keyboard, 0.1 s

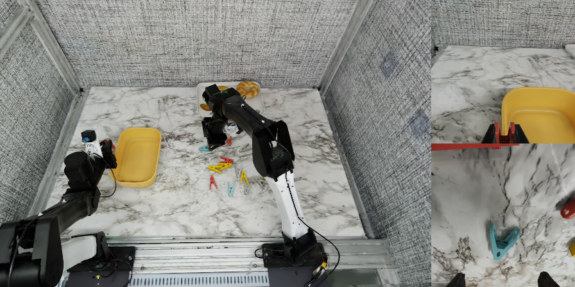R -10 827 567, -28 96 -3, 28 5 -96, 57. L -359 744 496, 3 24 97, 100 -6 -1, 15. Camera 886, 2 83 56, 100 -2 0

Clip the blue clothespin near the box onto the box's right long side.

R> f6 w1 L> x15
